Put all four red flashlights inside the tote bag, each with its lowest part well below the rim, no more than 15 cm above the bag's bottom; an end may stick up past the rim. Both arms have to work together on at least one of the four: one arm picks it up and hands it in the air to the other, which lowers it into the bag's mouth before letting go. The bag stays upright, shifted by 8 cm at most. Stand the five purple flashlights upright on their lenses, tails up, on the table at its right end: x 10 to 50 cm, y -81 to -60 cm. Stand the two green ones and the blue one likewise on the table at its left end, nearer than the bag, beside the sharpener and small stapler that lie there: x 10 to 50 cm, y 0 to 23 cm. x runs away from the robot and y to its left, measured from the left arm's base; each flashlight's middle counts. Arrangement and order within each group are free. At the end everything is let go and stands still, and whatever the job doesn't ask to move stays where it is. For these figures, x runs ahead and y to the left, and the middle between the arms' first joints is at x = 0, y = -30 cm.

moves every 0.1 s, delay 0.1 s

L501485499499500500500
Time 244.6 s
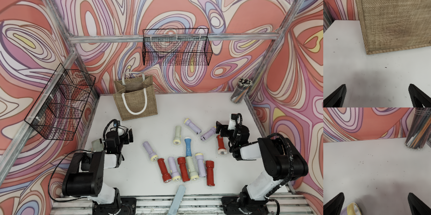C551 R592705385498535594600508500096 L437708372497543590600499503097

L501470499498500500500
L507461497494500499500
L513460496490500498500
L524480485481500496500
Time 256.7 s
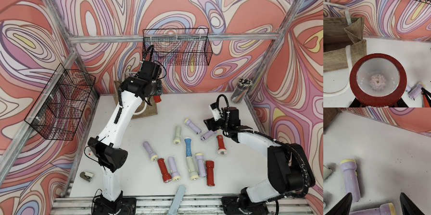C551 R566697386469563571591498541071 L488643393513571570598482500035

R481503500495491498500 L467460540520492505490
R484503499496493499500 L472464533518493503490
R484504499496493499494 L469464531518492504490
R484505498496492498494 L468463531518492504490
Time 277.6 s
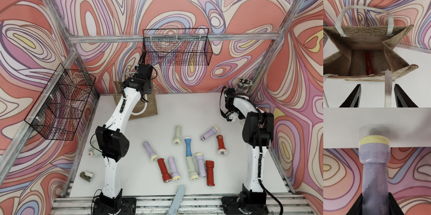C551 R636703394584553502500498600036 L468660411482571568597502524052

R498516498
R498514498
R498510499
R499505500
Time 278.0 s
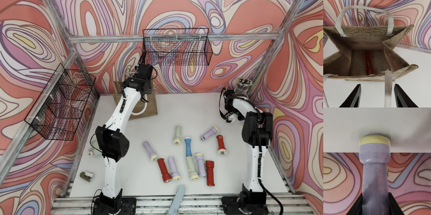C551 R636706393584554501500499600036 L468660411482571568597502524052

R499505500
R499504499
R499504499
R499504499
R499504499
R499504499
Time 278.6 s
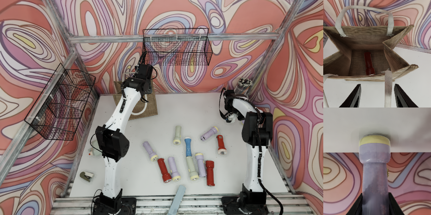C551 R636706394584554501500499600036 L468660411482571568597502524052

R499504499
R499504499
R499504499
R499503499
R499503499
R499503499499500501525
R499503499499500501525
R500502499499500501522
R502493501
R503485503503500497500
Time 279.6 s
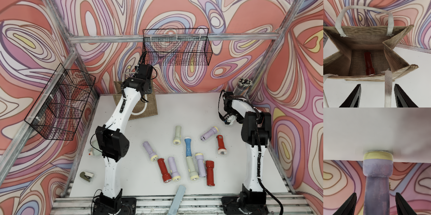C551 R634711393582557499500502600059 L468660411482571568597502524052

R503484503503500497500
R495474502503500497500
R487464502503500498500
R473455499502497501500
R459451496501493505500
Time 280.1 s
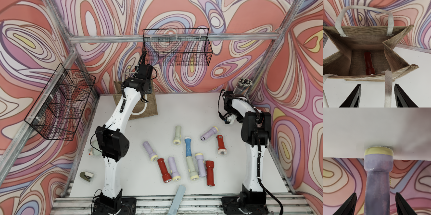C551 R633708393582557499500502600059 L468660411482571568597502524052

R452461489499489508500
R451471485498488512500
R460482484498490511500
R462494483496489512500
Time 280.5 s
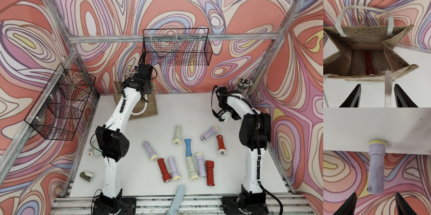C551 R619698391578562508490501599059 L468660411482571568597502524052

R460501482495488513500
R460502484495488513500
R457499488498488513495
R455498489499488514495
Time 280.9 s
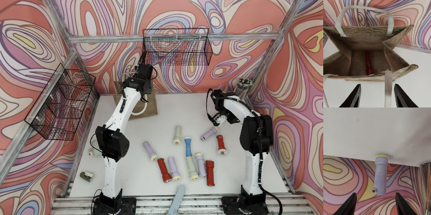C551 R608699385570571511479506598058 L468660411482571568597502524052

R458500487499488513500
R456501487499488514500
R455501487499487514500
R456501488499488514500
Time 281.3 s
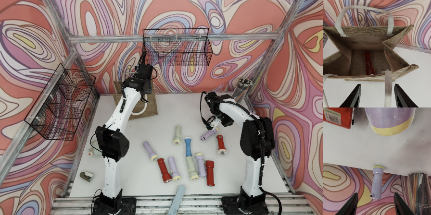C551 R595701381560578515468506595055 L468660411482571568597502524052

R454502487499487514500
R455503487499488514500
R461503489499489513500
R466504491499491512500
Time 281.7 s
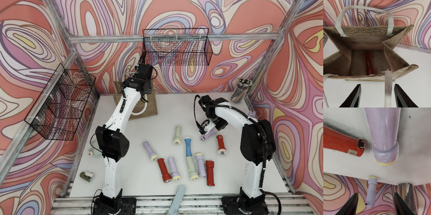C551 R582703376549585519457505590055 L468660411482571568597502524052

R471504493500492511500
R474503493500492510500
R477500495501493508500
R481500498501494507500
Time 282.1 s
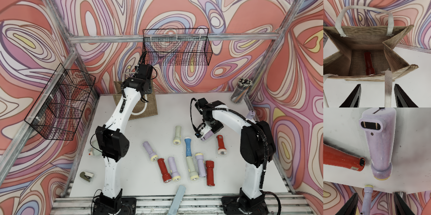C551 R575707373541589519451504587055 L468660411482571568597502524052

R484500499502495507500
R486501498501495506500
R487501498501495506500
R487499500502495505500
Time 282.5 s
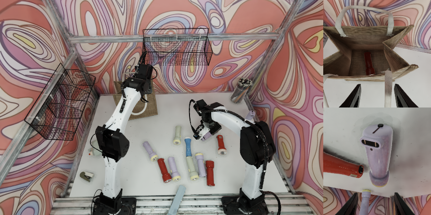C551 R572709372538591519449503586055 L468660411482571568597502524052

R488500500502495505500
R490501500502496505500
R491499501502496504500
R492496501502497504500
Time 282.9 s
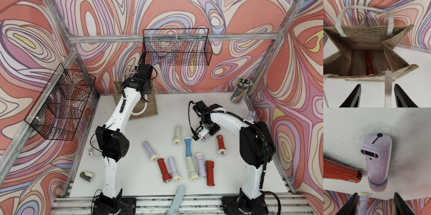C551 R571711371536591520447503585055 L468660411482571568597502524052

R492494502503497504500
R493494501502497503500
R493494501502497503500
R493493500502497503500
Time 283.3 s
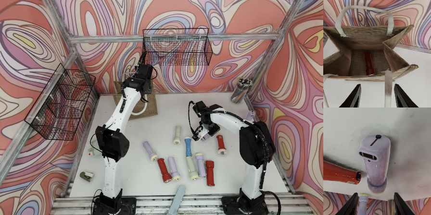C551 R570711372535591520446502584055 L468660411482571568597502524052

R494494500502498503500
R496496500
R499499501
hold
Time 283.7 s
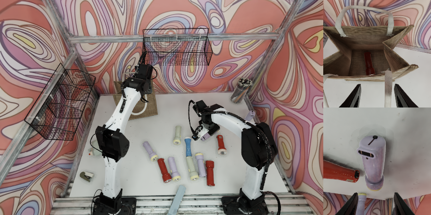C551 R569709372532592523445499583055 L468660411482571568597502524052

hold
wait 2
R500516497499499499500
R499530494
R499528495
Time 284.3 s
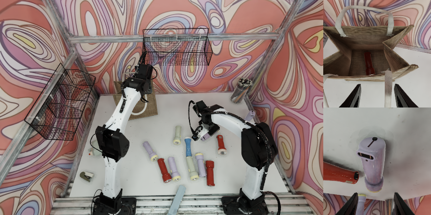C551 R569711371532592523444499583055 L468660411482571568597502524052

R498528500
R497529506
R498529504
R500527503
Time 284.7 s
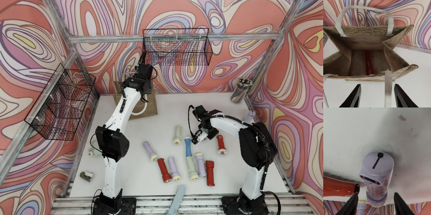C551 R569718370532592523444498583055 L468660411482571568597502524052

R499517503
R499511503
R501510501
R501510500
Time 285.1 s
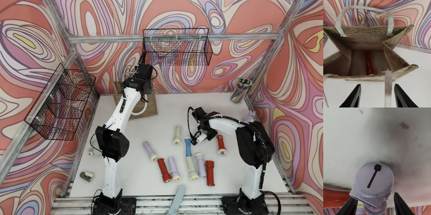C551 R568721371531592524444497583055 L468660411482571568597502524052

R501510499
R502509498
R501505499499500499460
R501501500500500500460
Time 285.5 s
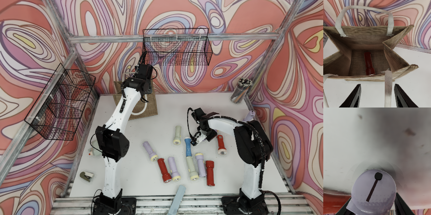C551 R569724371532592523444499583045 L468660411482571568597502524052

R501500500500500500464
R501500500500500500464
R501500500500500500464
R500485499500501501490
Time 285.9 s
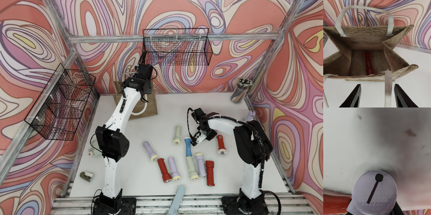C551 R569724371532592523443499582036 L468660411482571568597502524052

R500470499501502503490
R502459500502507509490
R503449504505511516490
R505449510508515521490
R507456511508517523490
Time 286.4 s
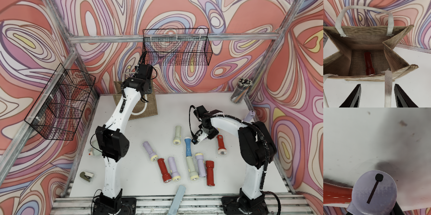C551 R569717370526594521447496585036 L468660411482571568597502524052

R507467510507518524490
R506473510507517525490
R505474511508517526490
R505475513509517526490
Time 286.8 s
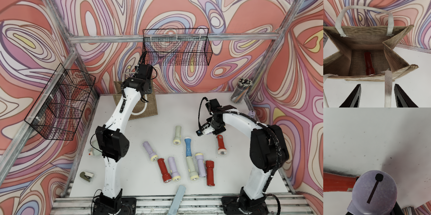C551 R574711372511597521465484592036 L468660411482571568597502524052

R505476514509517527490
R504477515510517527490
R504477516510517527490
R504475517511516527490
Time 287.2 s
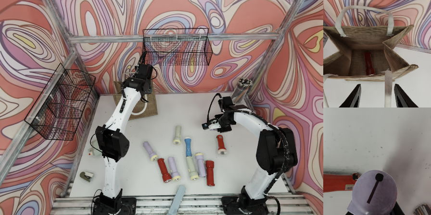C551 R579709375494597525486475596036 L468660411482571568597502524052

R504474519512516527490
R505473520512516527490
R505472520512517527490
R505471522512516527490
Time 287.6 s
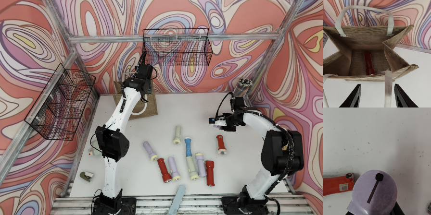C551 R584707378479593532509470595036 L468660411482571568597502524052

R505470522513516527490
R506469522513516527490
R507468522513516527490
R507466523514516528490
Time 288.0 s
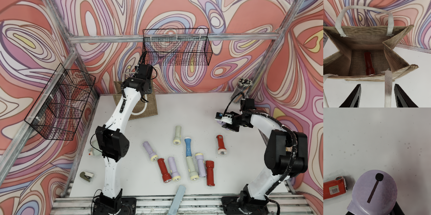C551 R589706381466585541532470590036 L468660411482571568597502524052

R508465524514516527490
R508465523514516527490
R509465524514516527490
R510466524514516527490
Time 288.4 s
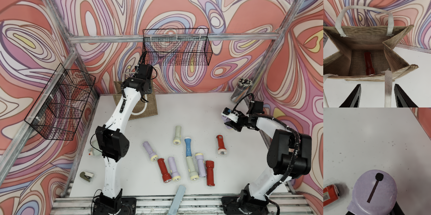C551 R594704385457574552555475580036 L468660411482571568597502524052

R511466524515516527490
R512467524515515526490
R512469523514514525490
R512471523514513523490
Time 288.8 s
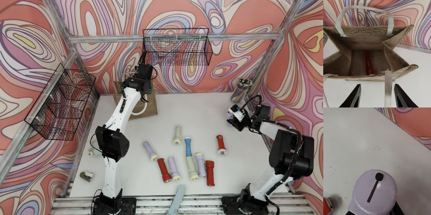C551 R598702389454560565573484566036 L468660411482571568597502524052

R508475519512509518490
R506479516511507516490
R505480515510506514490
R505481514510505512490
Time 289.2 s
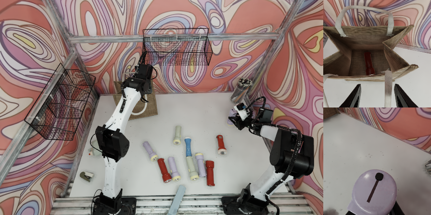C551 R601700392454549574582493556036 L468660411482571568597502524052

R505483512509504510490
R505485511509504509490
R504485510509503508490
R503486508509502506490
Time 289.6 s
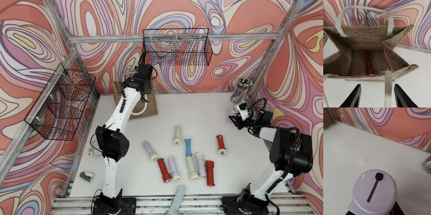C551 R603701394454543578586499551036 L468660411482571568597502524052

R502486508509501505490
R502484507508500504490
R502483507508500503490
R502482506507499502490
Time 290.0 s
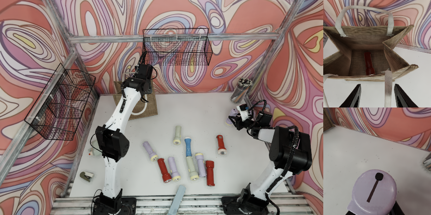C551 R603702395455541579587502549036 L468660411482571568597502524052

R501483506507499502490
R501483505507499501490
R501484505506499501490
R501486504506499501490
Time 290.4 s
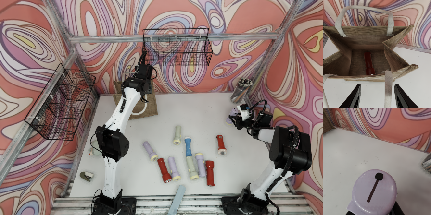C551 R603701395455539580587502549036 L468660411482571568597502524052

R501489503504499501490
R500491503503499500490
R500494502
R500496502
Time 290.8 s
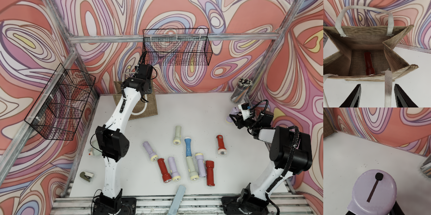C551 R603699396453535581587501550036 L468660411482571568597502524052

R501496502
R501496502
R501496502
R501496502
R500498501
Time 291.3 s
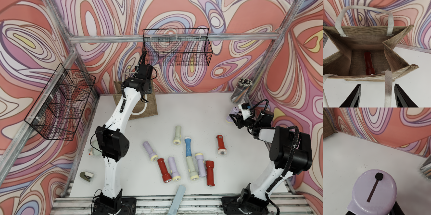C551 R603698396453535581587501550036 L468660411482571568597502524052

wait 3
R500510499
R500520499
R500526499
R499533498
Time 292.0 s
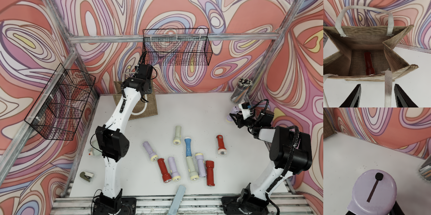C551 R604698397453534582587500550036 L468660411482571568597502524052

R499530496
R499524495
R499516496
R499513496
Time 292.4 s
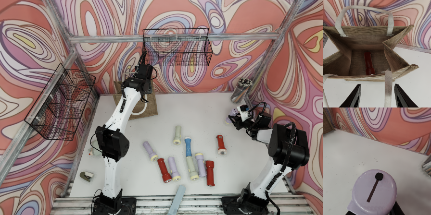C551 R604703397453534582587500550036 L468660411482571568597502524052

R498514496
R498515495
R498516495
R498516495497500501490
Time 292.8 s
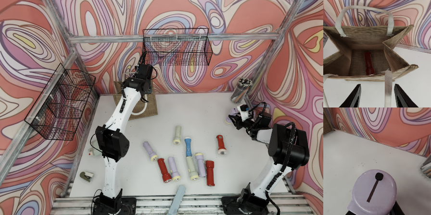C551 R604703397454533582587499550036 L468660411482571568597502524052

R498514495497500501524
R499508497498500500524
R500502499500500500522
hold
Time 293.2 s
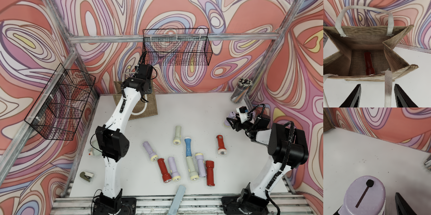C551 R603706396453535581587501550058 L468660411482571568597502524052

R500502499
R500503499
R500503499
R505493490498501500500
R509483481
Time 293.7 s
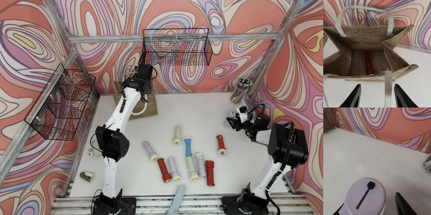C551 R603706396453534581587500550059 L468660411482571568597502524052

R510473467493505499500
R508461460491508497500
R497468457487512496500
R490486457482515496500
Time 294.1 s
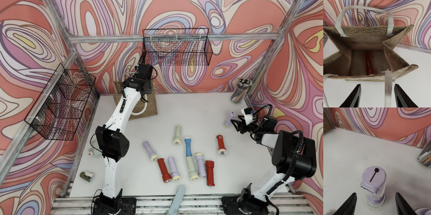C551 R606698387458539582589501545059 L468660411482571568597502524052

R485508456477518497500
R480517457474519498500
R481516457474520498500
R484513457475522497500
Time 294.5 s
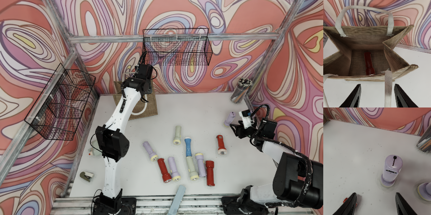C551 R599696375470554579594503533059 L468660411482571568597502524052

R486513455476523496507
R486515453475524496507
R495514464481520497500
R498514465482520497500
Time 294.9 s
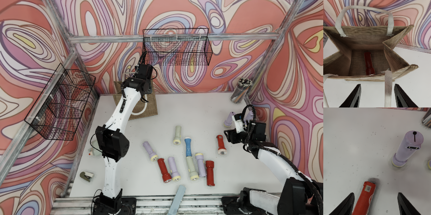C551 R591698364483569570598505519066 L468660411482571568597502524052

R498514465483519496500
R497509470486516496500
R498507473489515496500
R502507477490515496500
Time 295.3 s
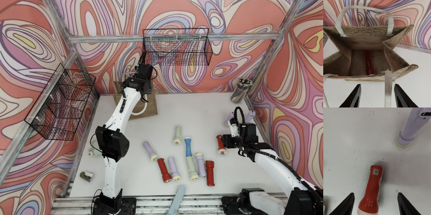C551 R587702355493580560600504506066 L468660411482571568597502524052

R500505479492513497500
R502501485495510497500
R504501488497509498500
R504501491497508498500
